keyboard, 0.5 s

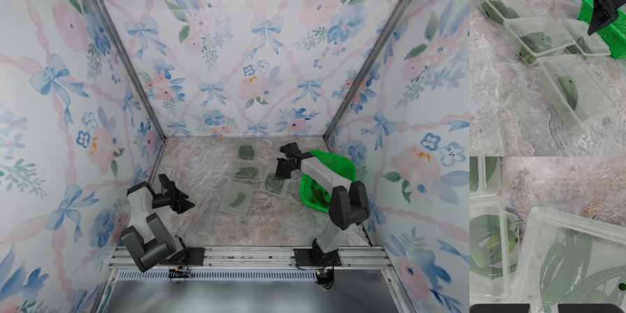R 210 798 474, -31 89 33, 93 36 -10, 0. L -218 758 331, 80 41 44, 59 -38 -71, 74. Camera 886, 0 78 62, 100 1 0

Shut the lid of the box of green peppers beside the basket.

R> f8 L> x1
